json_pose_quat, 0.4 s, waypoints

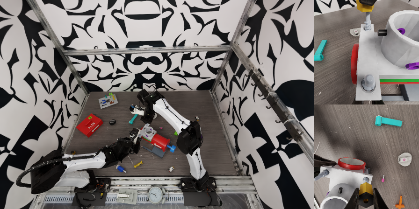R 325 -5 185, 9 25 -96, 95 -32 1, 19. L 244 40 100, 73 -45 -51, -52 -85 1, 10. Camera -133 -87 921, 62 1 -78, 0 -100 -2
{"right": {"position": [0.325, -0.005, 0.185], "rotation": [0.075, -0.804, -0.580, -0.110], "gripper": 0.019}, "left": {"position": [0.244, 0.040, 0.100], "rotation": [0.138, 0.837, -0.232, 0.476], "gripper": 0.010}}

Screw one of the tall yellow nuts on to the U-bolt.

{"right": {"position": [0.323, -0.007, 0.181], "rotation": [0.074, -0.806, -0.577, -0.111], "gripper": 0.000}, "left": {"gripper": 0.000}}
